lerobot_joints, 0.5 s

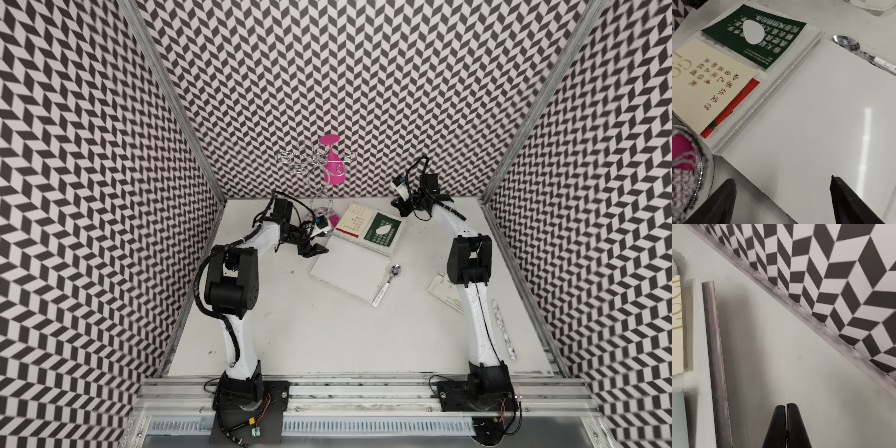R joints 5 154 140 -30 -31 -29, 654 -158 67, 55 57 -61, 72 -69 2, 0. L joints -8 117 85 -32 48 62, 439 118 102, 18 -78 -60, -98 -18 -6, 64. Camera -108 61 881, 63 1 -78, 0 -100 -1
{"right_j1.pos": 4.9, "right_j2.pos": 153.9, "right_j3.pos": 139.7, "right_j4.pos": -30.1, "right_j5.pos": -31.0, "right_j6.pos": -28.9, "right_grip.pos": 0, "left_j1.pos": -8.0, "left_j2.pos": 116.6, "left_j3.pos": 85.0, "left_j4.pos": -32.2, "left_j5.pos": 48.1, "left_j6.pos": 62.0, "left_grip.pos": 69}

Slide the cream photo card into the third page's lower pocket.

{"right_j1.pos": 3.4, "right_j2.pos": 153.1, "right_j3.pos": 141.1, "right_j4.pos": -39.4, "right_j5.pos": -31.0, "right_j6.pos": -55.1, "right_grip.pos": 0, "left_j1.pos": -8.0, "left_j2.pos": 116.6, "left_j3.pos": 85.0, "left_j4.pos": -32.2, "left_j5.pos": 48.1, "left_j6.pos": 62.0, "left_grip.pos": 70}
